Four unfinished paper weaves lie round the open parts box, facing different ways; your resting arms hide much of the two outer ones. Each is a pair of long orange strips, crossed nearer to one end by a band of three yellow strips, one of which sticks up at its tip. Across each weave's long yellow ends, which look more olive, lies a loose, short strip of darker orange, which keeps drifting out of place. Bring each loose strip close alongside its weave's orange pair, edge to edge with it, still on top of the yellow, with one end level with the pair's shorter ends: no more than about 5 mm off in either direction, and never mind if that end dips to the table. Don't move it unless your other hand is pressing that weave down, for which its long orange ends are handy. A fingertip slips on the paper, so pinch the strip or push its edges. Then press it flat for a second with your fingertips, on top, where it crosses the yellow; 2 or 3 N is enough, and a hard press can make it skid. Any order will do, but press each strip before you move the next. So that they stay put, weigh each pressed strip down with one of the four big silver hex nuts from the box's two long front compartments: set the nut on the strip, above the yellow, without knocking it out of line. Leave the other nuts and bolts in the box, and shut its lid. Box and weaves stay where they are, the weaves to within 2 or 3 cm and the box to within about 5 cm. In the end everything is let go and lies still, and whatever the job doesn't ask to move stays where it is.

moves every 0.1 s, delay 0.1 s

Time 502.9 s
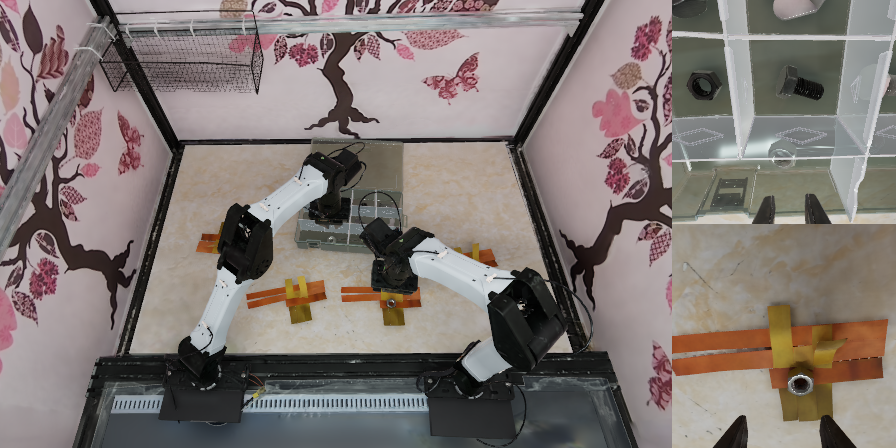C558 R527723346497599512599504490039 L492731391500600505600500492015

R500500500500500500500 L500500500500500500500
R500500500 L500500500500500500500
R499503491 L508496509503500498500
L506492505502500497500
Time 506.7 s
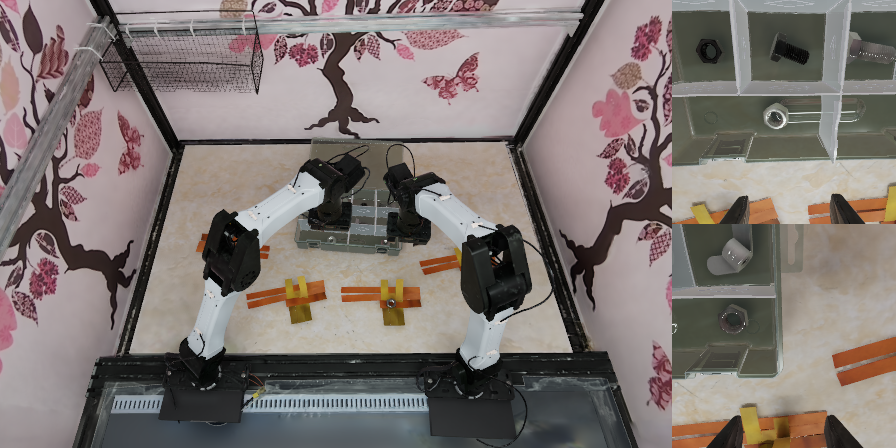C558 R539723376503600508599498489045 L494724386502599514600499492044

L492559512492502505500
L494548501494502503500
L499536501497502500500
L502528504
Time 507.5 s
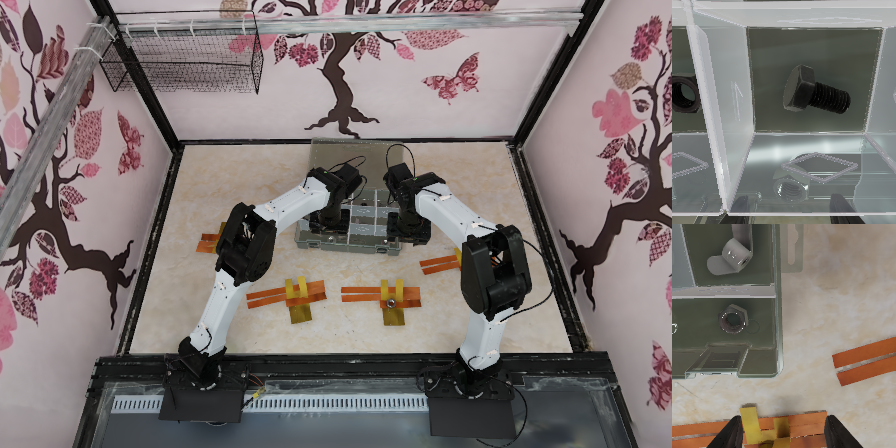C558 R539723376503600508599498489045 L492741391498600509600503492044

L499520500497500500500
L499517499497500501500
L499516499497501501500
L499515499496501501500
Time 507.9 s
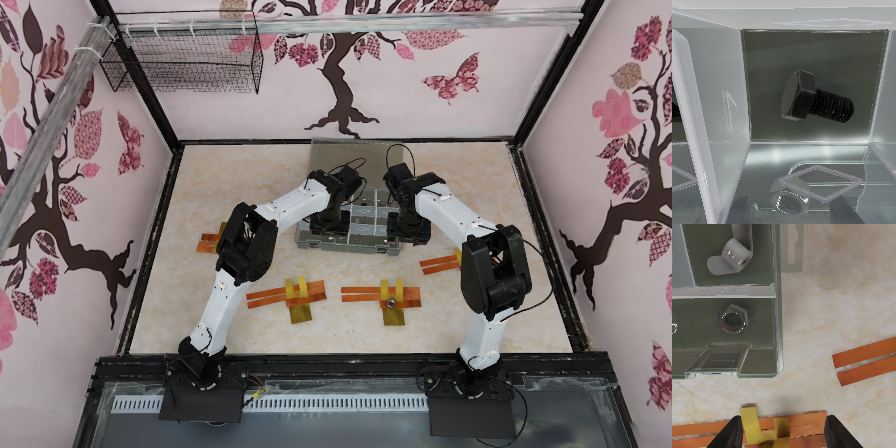C558 R539723376503600508599498489045 L492743391498600510600503492044

L498515499496500501500
L499513498496500501500
L500506499
hold
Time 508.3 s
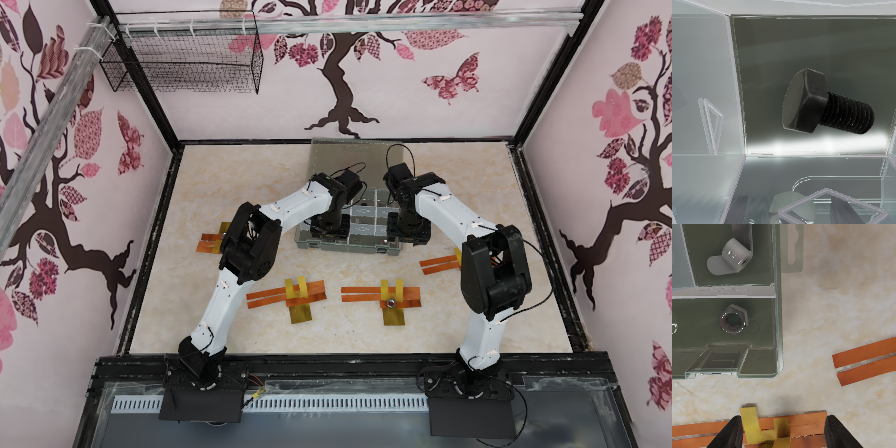C558 R539723376503600508599498489045 L492747390497600507600504491044

L501498501
L500498501
L499498501
hold
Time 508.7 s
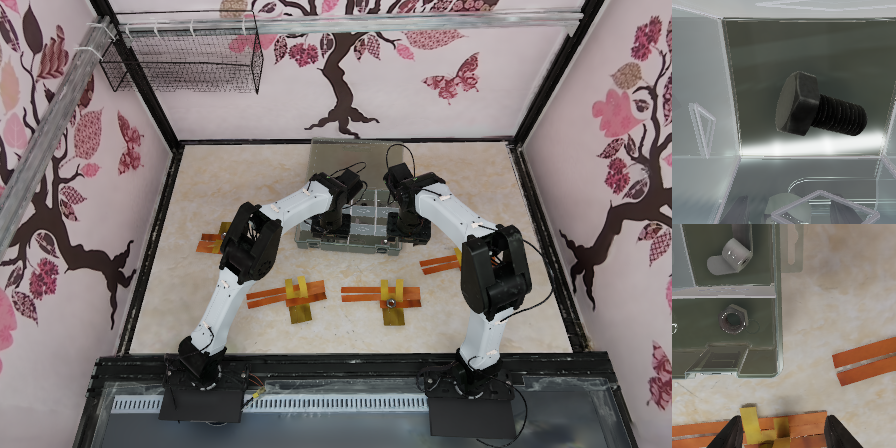C558 R539723376503600508599498489045 L492747390498600507600503491044

hold
hold
hold
hold
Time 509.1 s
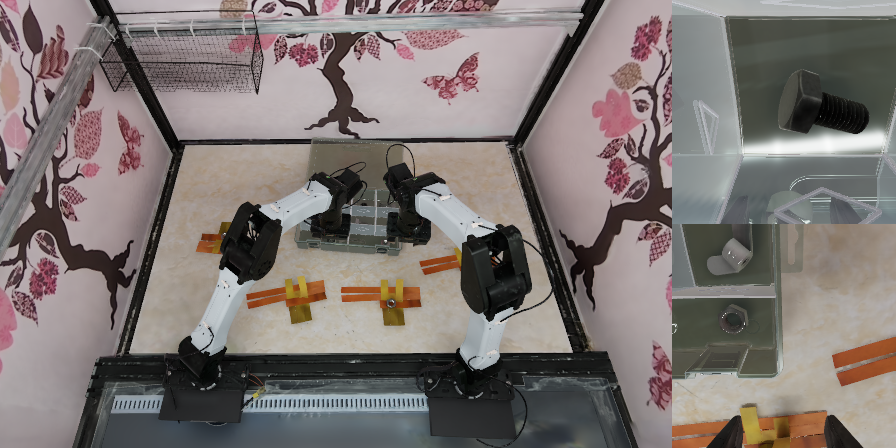C558 R539723376503600508599498489045 L492746390497600506600503491044

hold
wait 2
L501500500501500500466
L501500500501500500466
L501500500500500500482
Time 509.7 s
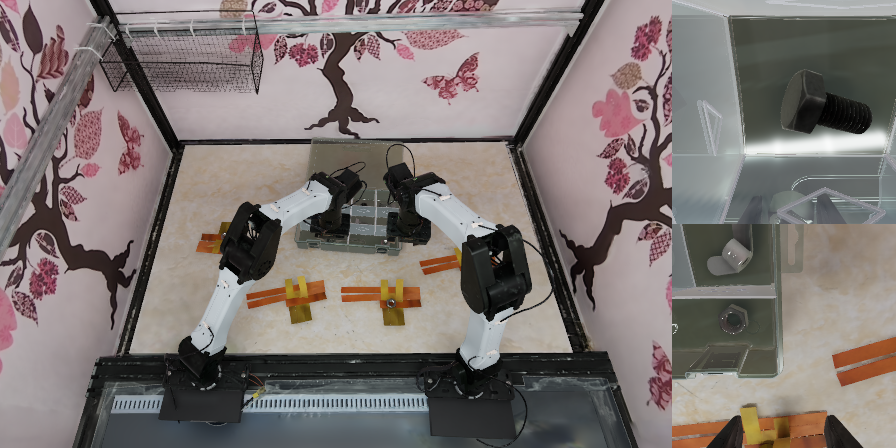C558 R539723376503600508599498489045 L492746390497600506600503491025

L501500500500500499486
L501500500500500499486
L501500500500500500486
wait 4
L501497500
L501494500
L501478500501500499490
L500465499
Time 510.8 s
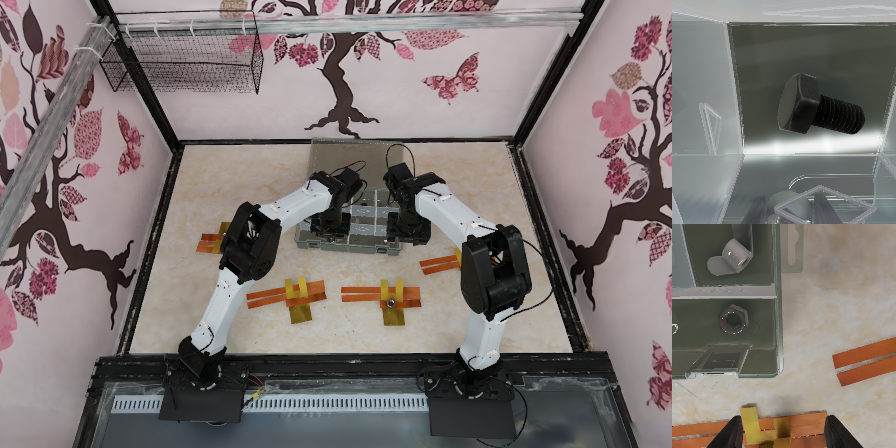C558 R539723376503600508599498489045 L492745391498600507600503491025

R491500501 L499449499
R483501502 L499436499502500499490
R474503502500499500500 L497441496502500498490
R469506500 L493454492501500499490
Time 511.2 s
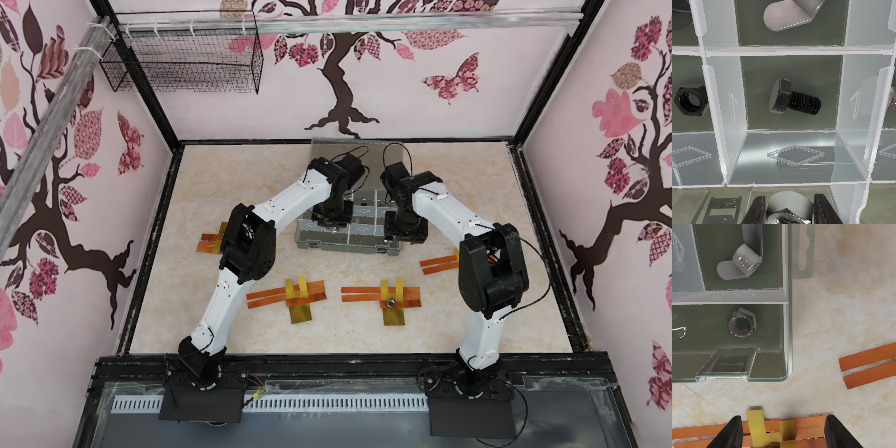C558 R536723377502600509599498490045 L494732393500599510600500491025

R478505499 L489469486499500501490
R489503499 L490475486499500501490
R498500499 L484478474499500501490
L478480462499500501490
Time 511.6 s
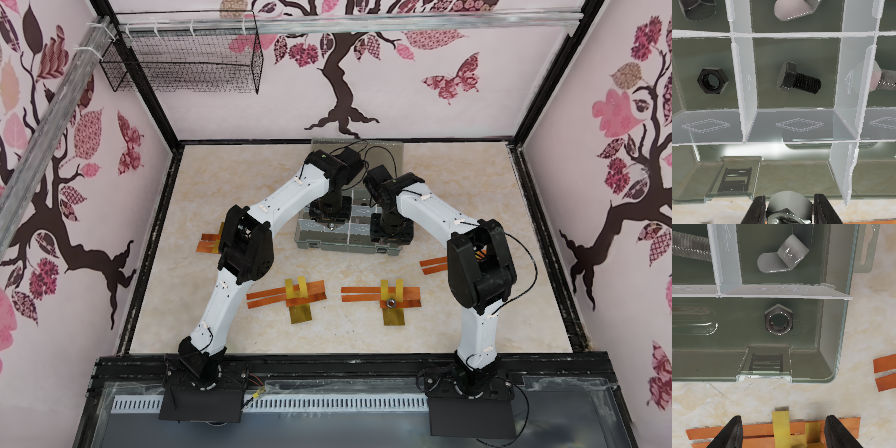C558 R529725377502600508600498492045 L492727391499600508600502491025

L470482446
L471481441503500498490
L471484436505500496490
L471486435505500495490
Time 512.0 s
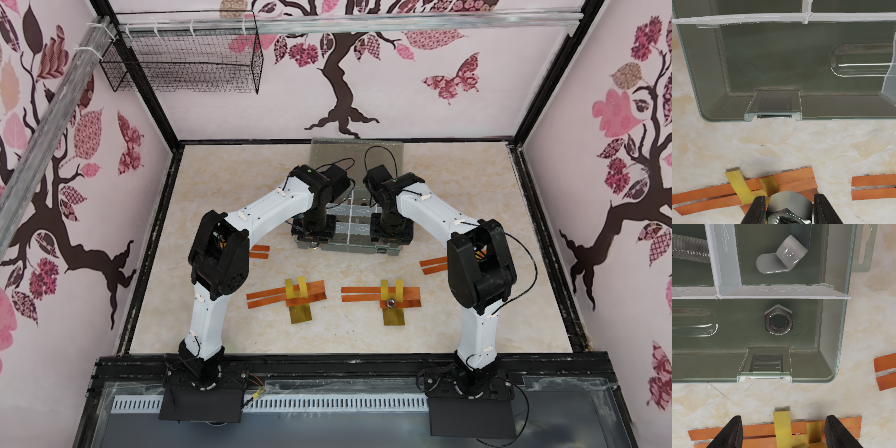C558 R529725377502600508600498490045 L480725372494600502599506490025

L472498439505499495490
L474508443505498496490
L483529461504498496490
L491543477504498496490
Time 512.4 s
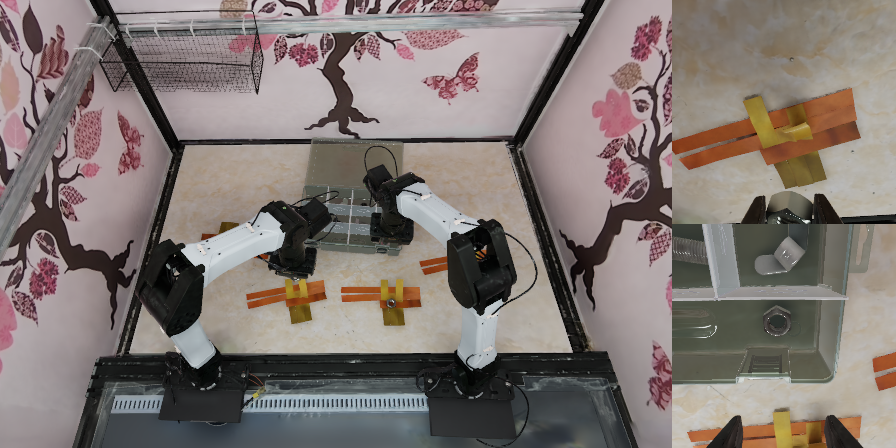C558 R529725377503600508599498490045 L468727348495600503599506488025

L500543495504497496490
L506535502505498496490
L511518507505499495490
L508511505504499496490
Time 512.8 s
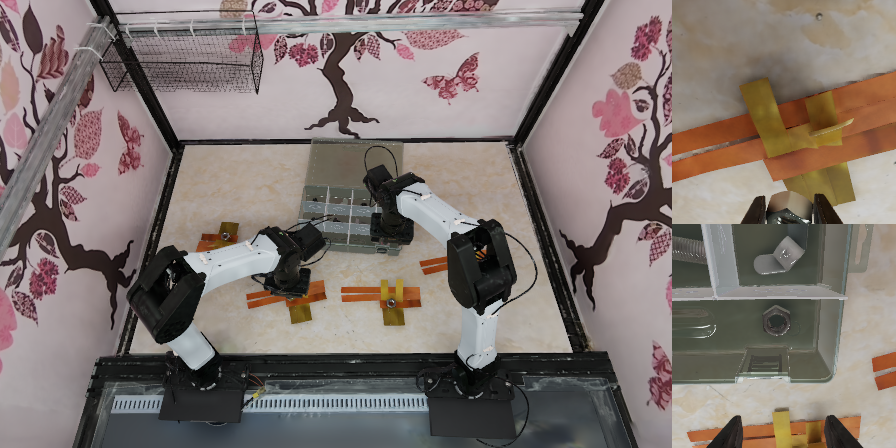C558 R529725377503600508599498490045 L467739346496600504599504490025

L504505502503499498490
L501503499
L499503497
L498503496
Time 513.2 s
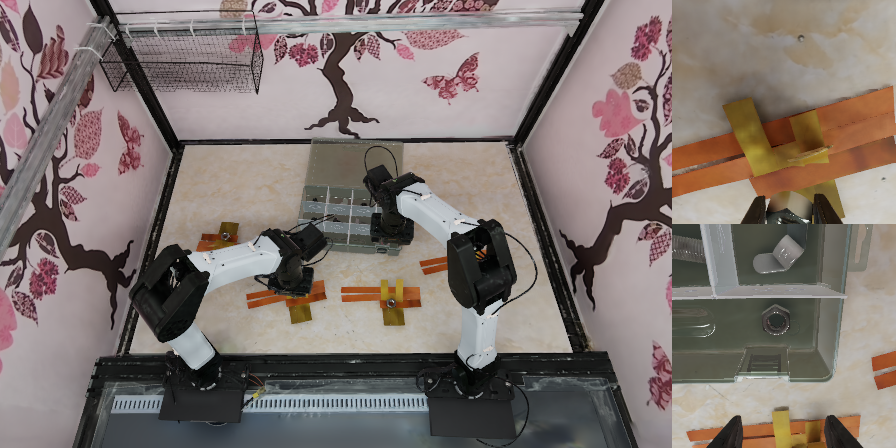C558 R529725377503600508599498490045 L469740347498600507600502491025

L497502497
L498500499
hold
L500498501
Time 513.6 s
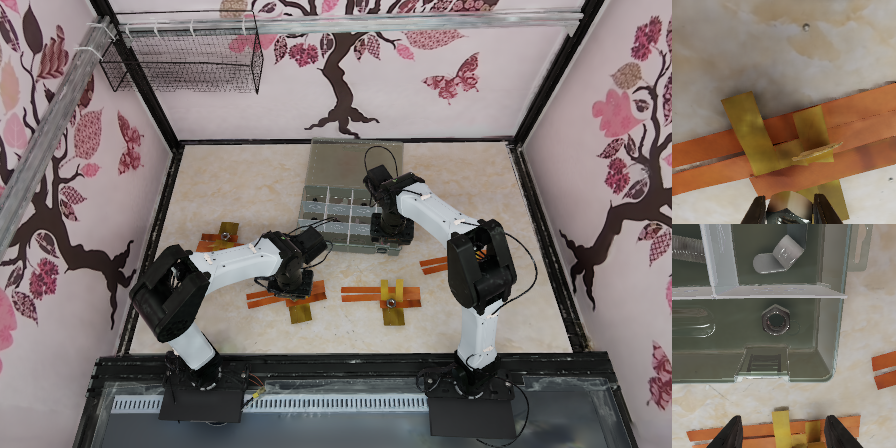C558 R529725377503600508599498490045 L468741346498600506600503491025

L499498501
L500498501
hold
L500498501
hold
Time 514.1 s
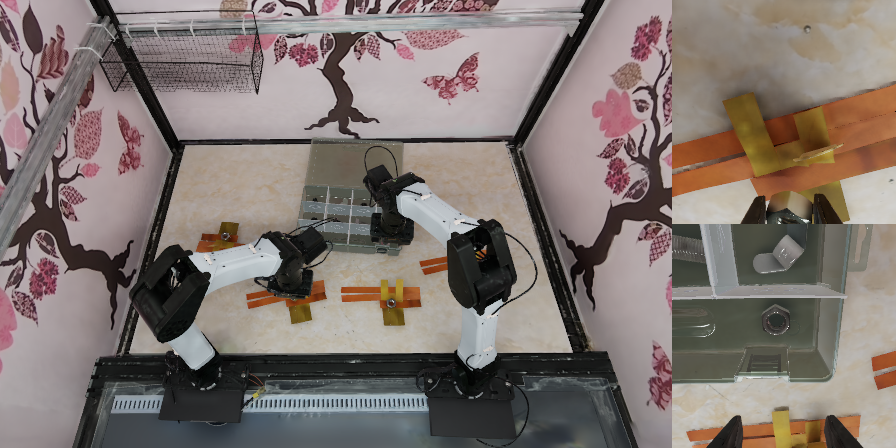C558 R529725377503600508599498490045 L468741346497600507600503491025

hold
hold
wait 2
R500500506 L501502499
R500501511500499499500 L502504499
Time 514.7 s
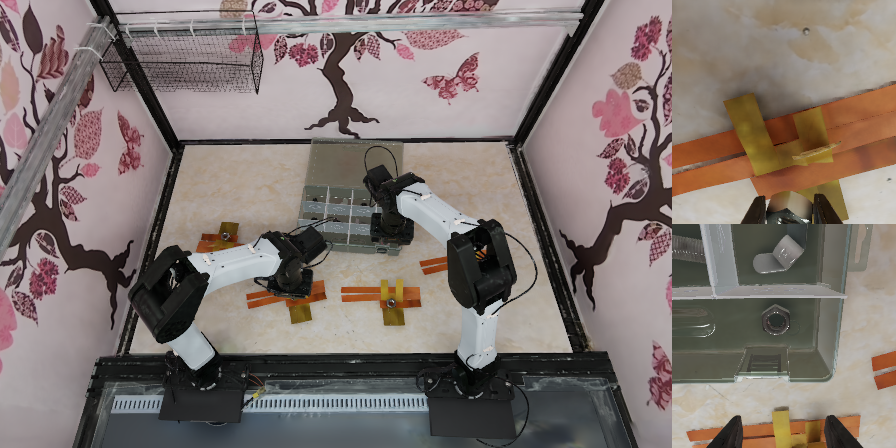C558 R529725377503600508599498490045 L468741347498600507600503491025

R499509524500499497500 L503510498
R499523532498499494500 L504515498
R502540526496499493500 L502516499
R505549515496499494500 L502516500
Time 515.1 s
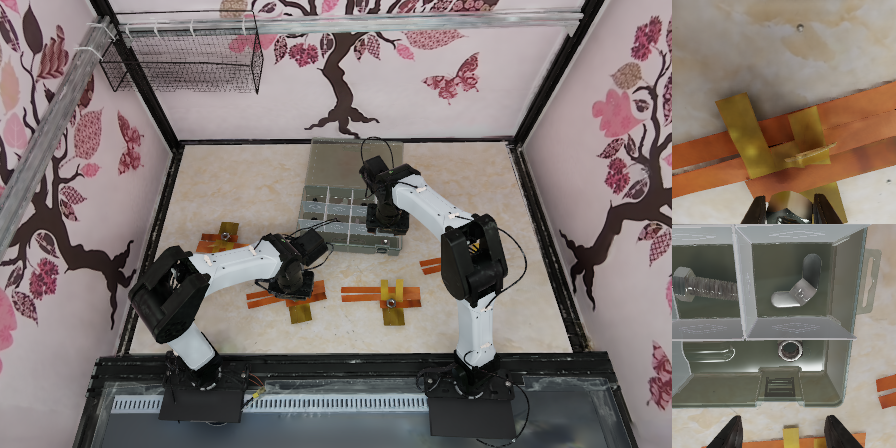C558 R526725385504599511599497490045 L469742346499600508600502491025

R506543505497499496500 L501515500
R504535503 L500514500
R503531501 L500512499
R503530500 L500510499
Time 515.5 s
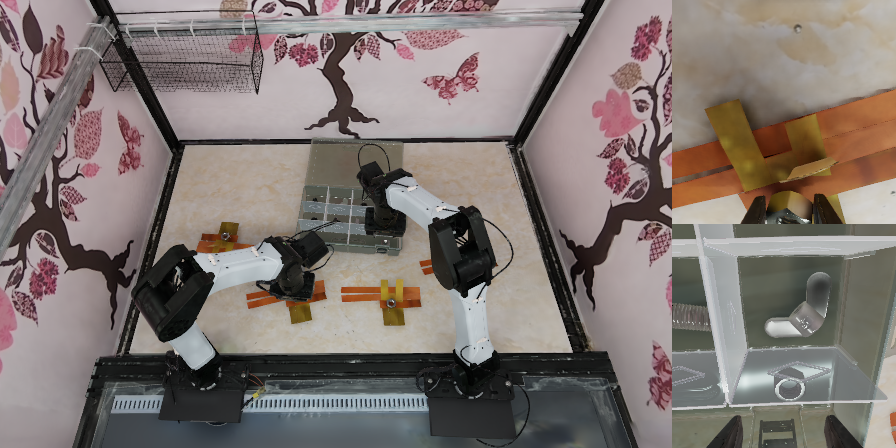C558 R527734388507599509599494490045 L470744346499600508600502491025

R504530499 L499508499
R504530498498499498500 L499508499
R504526497497499498500 L499508498
R504523497497499498500 L498508498
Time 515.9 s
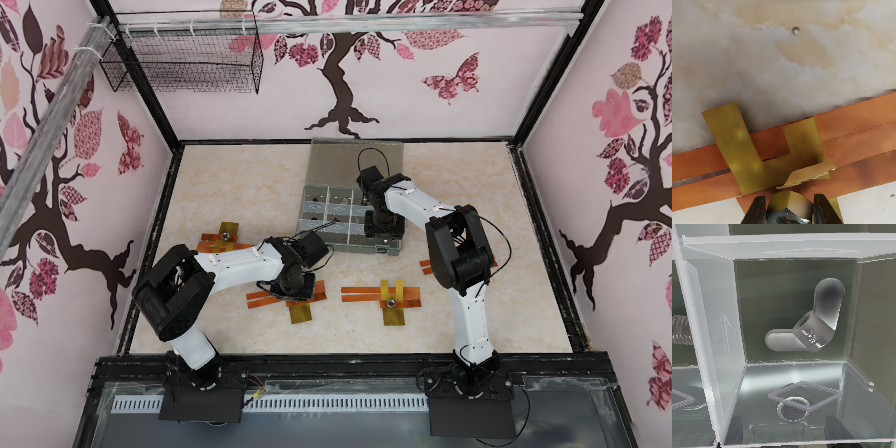C558 R527739388507599510599494491045 L470745346499600508600502491025

R504519497497499498500 L499507499
R504517496497499498500 L499504499
R505517496497499498500
R505517495497500498500
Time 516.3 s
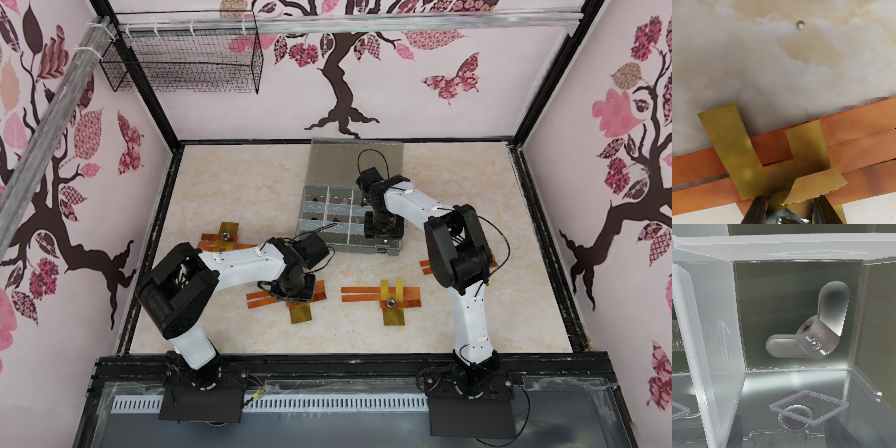C558 R527740388507599510599494491045 L470746346498600507600503491025

R505515495497500498500
R503509497
R501503500
hold
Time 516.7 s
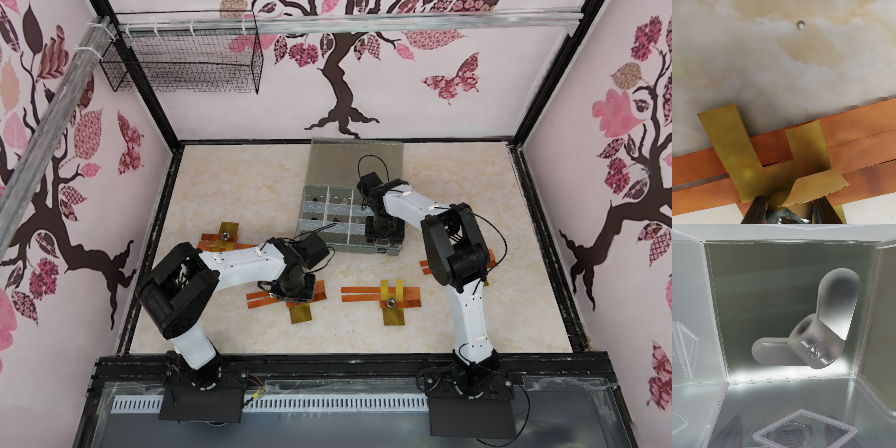C558 R528744387508599507599492491045 L470746346498600507600503491025

hold
R500499500500500500465 L500501500499500500516
R500499499500500500465 L500501500499500500516
R500499499500500500480 L500500500499500500513
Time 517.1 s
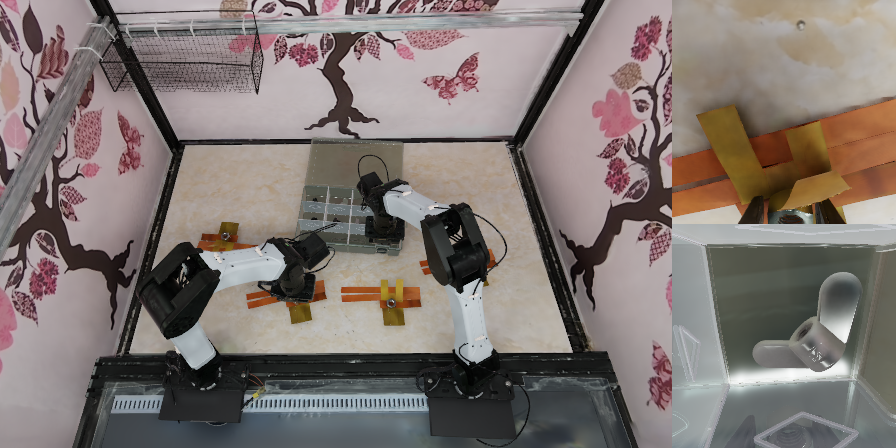C558 R528744387508599508599492491027 L469747346497600507600503491033

R500499499500500500487 L501496501
R500499499500500500487 L501495501
R500499499500500500487 L501496501
L501495500
L501496500
L501496500
L501496500
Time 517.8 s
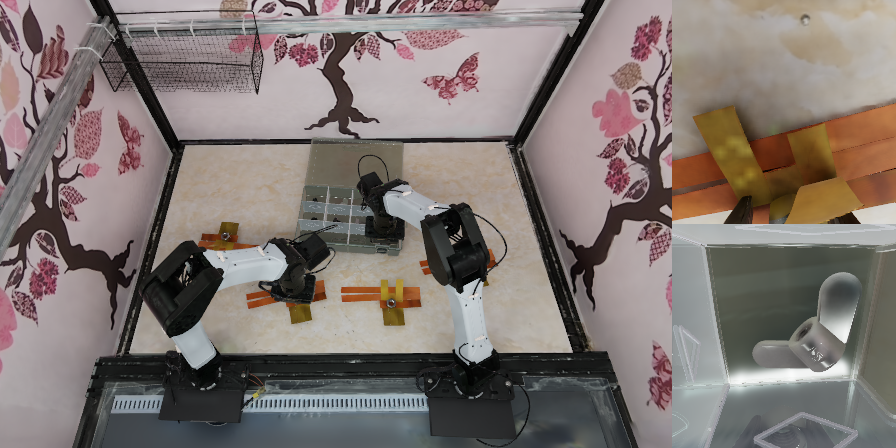C558 R528744387508599508599492491023 L469747346497600506600504491040

L501497500
L500498500
hold
hold
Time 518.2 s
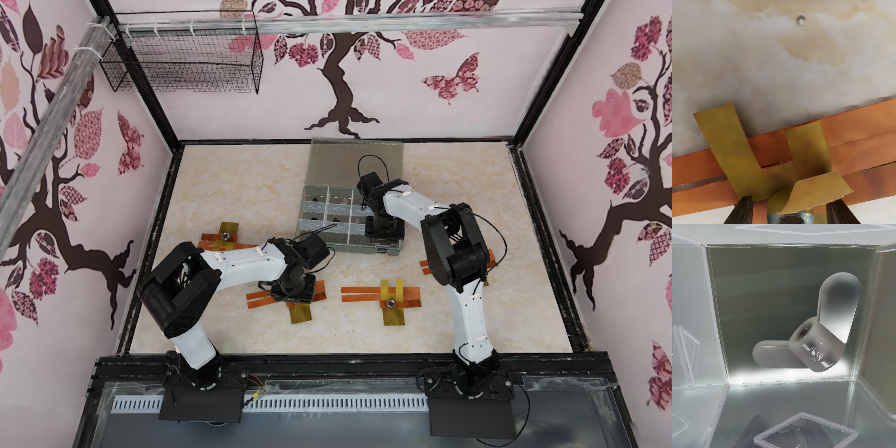C558 R528744387508599508599492491023 L470747346498600506600503491040

R500496500 L501496500
R500493500 L502492501
R500478500 L503481503502500499500
R500462501 L505472505502500498500
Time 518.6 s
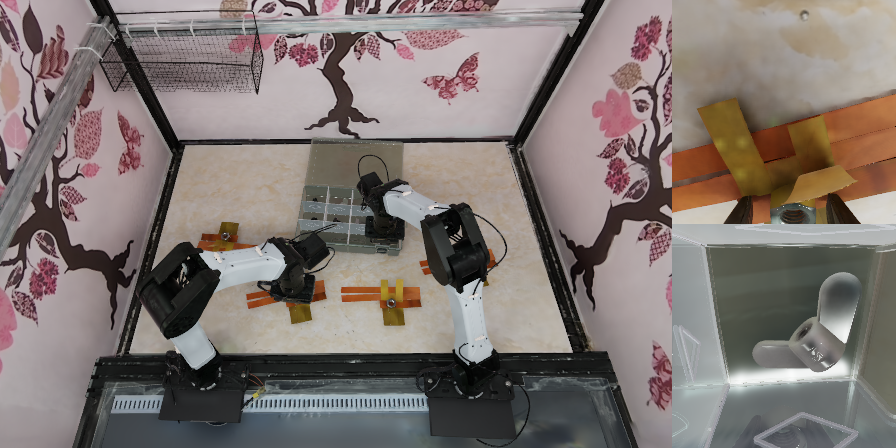C558 R528744387509599507599492491023 L469746345497600506600503491040

R499443502502500501490 L503459504
R497427507504500502490 L501450502
R498431505504500502490 L500454502501500501500
R499442502503500501490 L499462503
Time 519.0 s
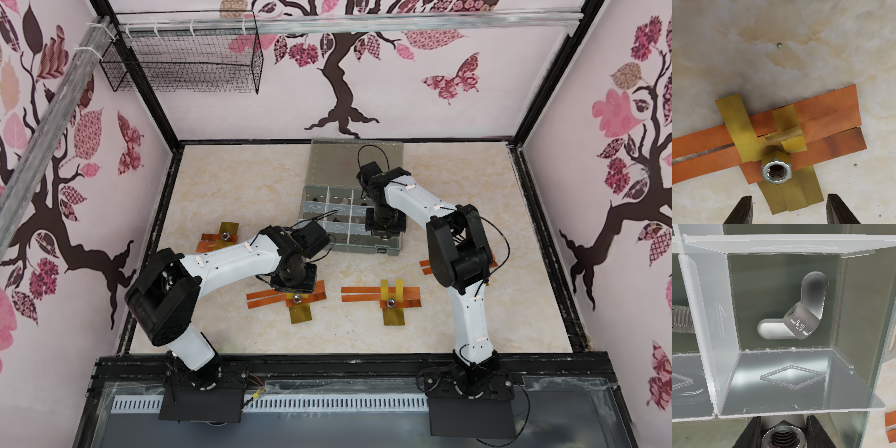C558 R528732388508599508599492491023 L472732348502600510600499491040

R506465495 L507481519505500503484
R510480493 L517493535509500503484
R528485488500500501490 L531502557516500503491
R546486485 L540507572520500503500
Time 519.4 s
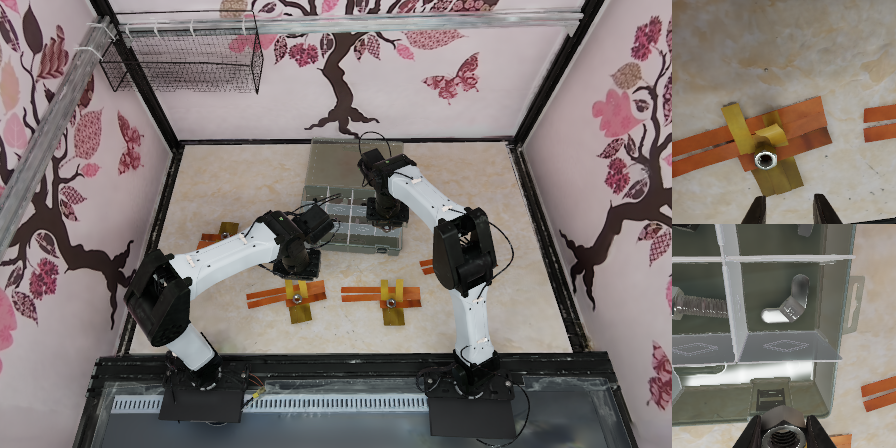C558 R529723387509599507599492491023 L476723354503599515600499491025

R566486479502500503490 L546506583525500501500
R572484482505499505490 L549503589527499499500
R573487482506497506490 L549501591529499498500
R571489482506495506490 L548501592529498498500
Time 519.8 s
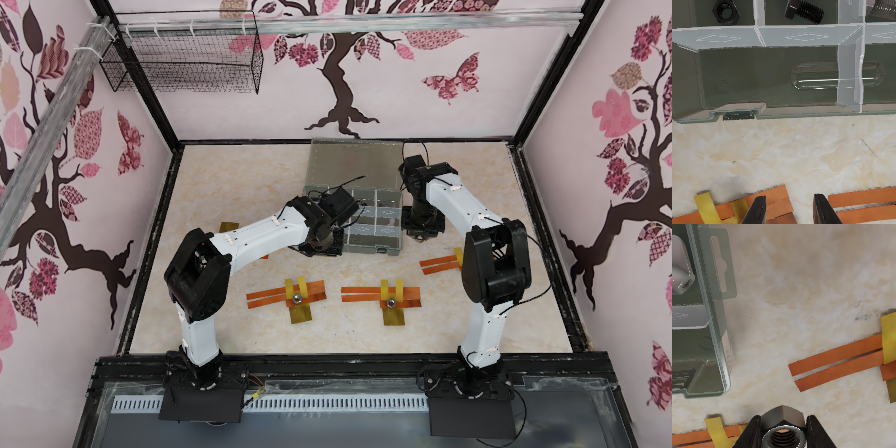C558 R552722378509599504599491486023 L490725375502594533599501490025

R569493483505493506490 L542504583527498499500
R568496484505492506490 L537506575524498499500
R554511488505492505490 L525507555518499500500
R541525493505492504490 L515506539513499500500
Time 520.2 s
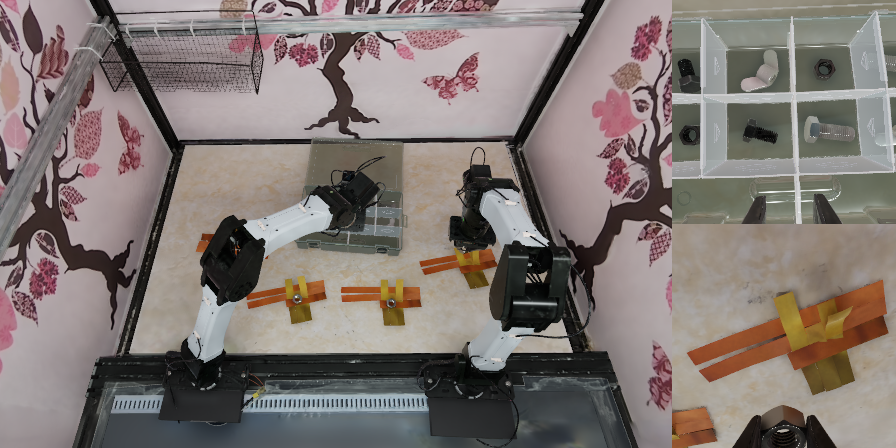C558 R579722369506600504598495483023 L504726397504585553600501490025

R519537501505491503490 L506504524509498501500
R505540510507492503490 L504502518507498500500
R499529517507494503490 L503504515506498500500
R498518518507496503490 L503506514505498500500
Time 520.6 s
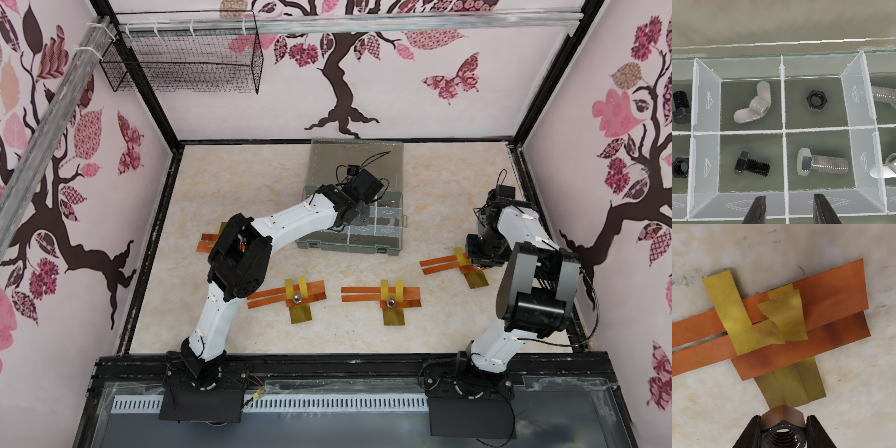C558 R587733364504600503599497488023 L506726402504582558600502490025

R499506519507498502490 L502507513504498501500
R498501515506498502490 L502507512504498501500
R497500511504499502490 L501507510503499501500
R497500508503499503490 L500503507
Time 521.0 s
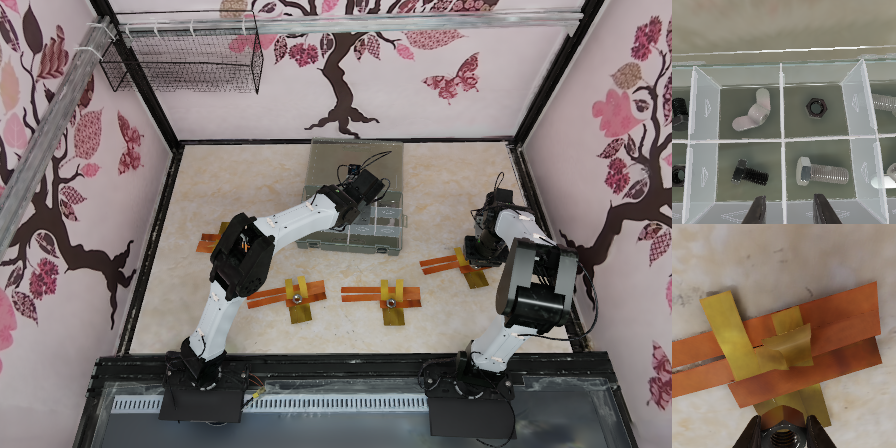C558 R587736366504600507599497490023 L506727404504580560600502491025

R497500507502499503490 L500500505
R497500506502499503490 L500499502
R497500506
R498500505
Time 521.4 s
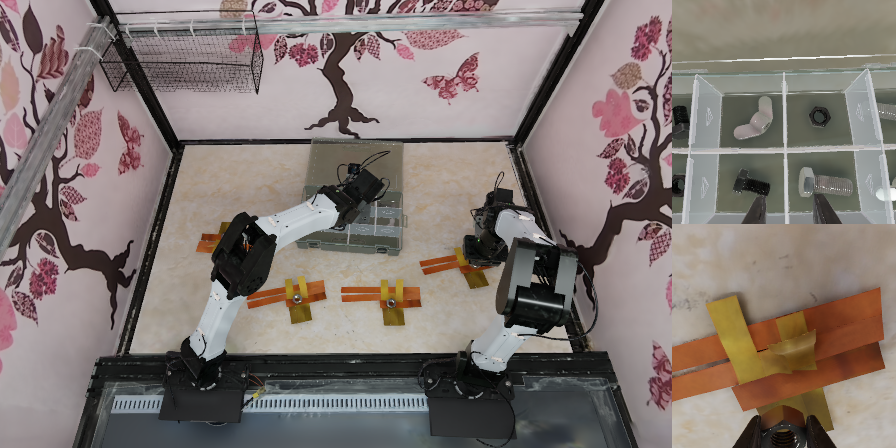C558 R587737367502600508600498491023 L506727406503579561600503492025

R499499504
R500499503
R500498503
R501498503
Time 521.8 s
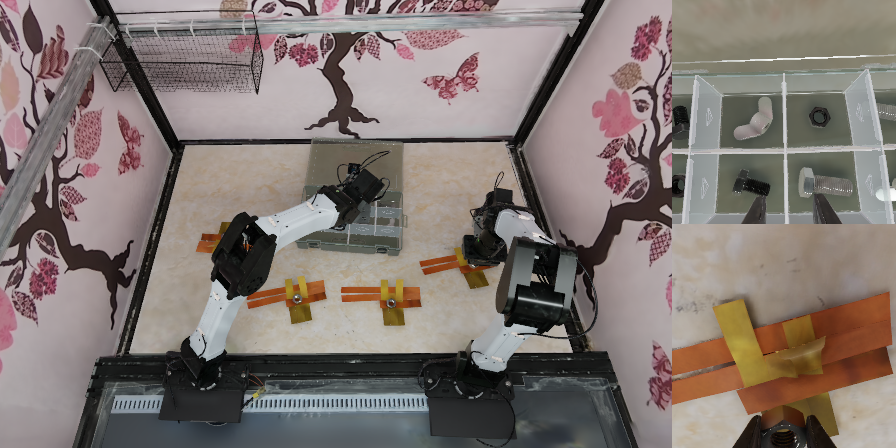C558 R586737367501600508600500491023 L506727406503579561600503492025

R501498502
R501498502
hold
hold
